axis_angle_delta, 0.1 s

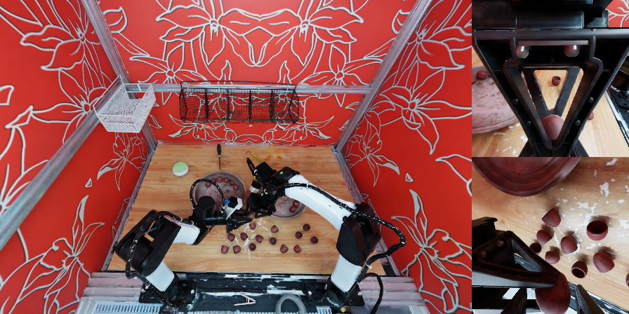R 242 -4 139, -18 46 -87, 5 -88 -48, 42. L 237 10 128, 10 -99 -13, -98 -12 14, 29. Camera -92 60 861, 66 0 -75, 1 -100 1

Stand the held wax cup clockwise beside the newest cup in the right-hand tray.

right gripper: 2.3
left position: 0.0 0.0 0.0; gripper: 2.3
